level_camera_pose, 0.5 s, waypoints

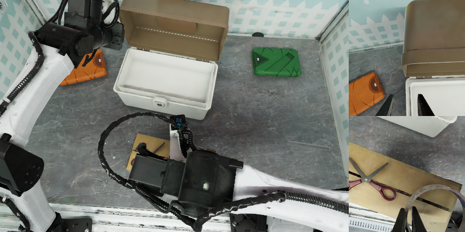R 18 565 120, -6 91 42, 99 0 14, 5. L -163 545 495, 18 67 72, 97 0 -25, 32. Camera 807, 1 92 39, 100 -1 0
R505641280494591542599500514005 L459636374518567572597500475032

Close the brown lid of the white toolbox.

R505649280494591541599500514000 L462639383520566572597500474032
